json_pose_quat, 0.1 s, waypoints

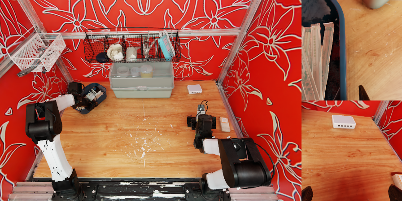R 364 -337 86, 88 -25 -41, -17 -96 22, 97. L 500 323 45, 52 -25 -82, -60 -79 -13, 21. Camera -119 -67 805, 65 2 -76, 1 -100 -2
{"right": {"position": [0.364, -0.337, 0.086], "rotation": [0.139, 0.839, -0.016, 0.526], "gripper": 0.097}, "left": {"position": [0.500, 0.323, 0.045], "rotation": [0.034, 0.897, -0.323, 0.300], "gripper": 0.021}}

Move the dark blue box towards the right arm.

{"left": {"position": [0.505, 0.329, 0.052], "rotation": [0.021, 0.898, -0.315, 0.307], "gripper": 0.003}}
